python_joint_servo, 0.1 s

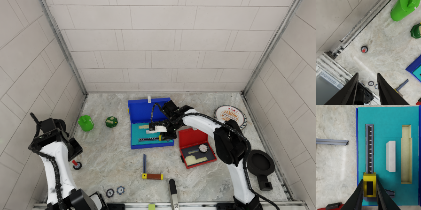R joints 37 126 100 -49 -21 -55, 353 30 60, -3 43 -90, 100 8 1, 26. L joints 35 67 62 -69 -1 -12, 194 435 176, 22 17 -96, 71 -71 3, 41. Camera -122 66 886, 65 -1 -76, -1 -100 1
right.servo_j([0.638, 2.206, 1.751, -0.853, -0.367, -0.959])
right.gripper.move(0.026)
left.servo_j([0.603, 1.166, 1.081, -1.199, -0.024, -0.211])
left.gripper.move(0.041)

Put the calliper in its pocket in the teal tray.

right.servo_j([0.638, 2.207, 1.751, -0.853, -0.367, -0.959])
right.gripper.move(0.038)
left.gripper.move(0.042)
